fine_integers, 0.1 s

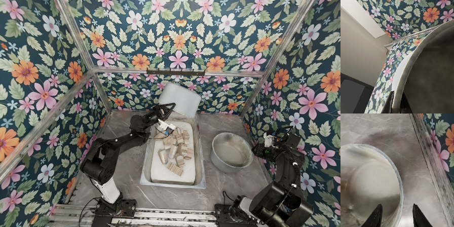R 269 -448 182, 56 -1 -83, -26 -95 -17, 39. L 373 33 407, 33 -83 46, 55 -22 -80, 8. Camera -118 34 865, 69 2 -72, 4 -100 1
26896,-44796,18194,-28866,4621,-8946,3866,37327,3340,40694,431,13547,-20341,795

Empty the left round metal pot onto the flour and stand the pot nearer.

26880,-44767,18171,-28863,4619,-8922,3960,38487,4205,37265,-265,14104,-19803,0
